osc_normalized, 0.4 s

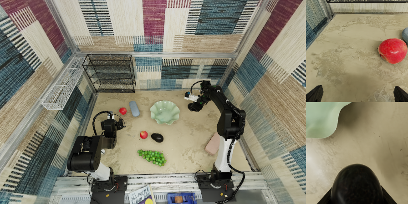R 464 -255 109, 20 28 -94, 84 -54 2, 53. L 384 342 71, 87 23 -43, 21 -97 -10, 93. Camera -113 59 882, 63 -1 -77, -2 -100 0

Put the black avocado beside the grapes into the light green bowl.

[-0.001, 0.344, 0.050, -0.048, -0.063, 0.054, 0.08, 0.000, 0.000, 0.000, 0.000, 0.000, 0.000, -1.00]
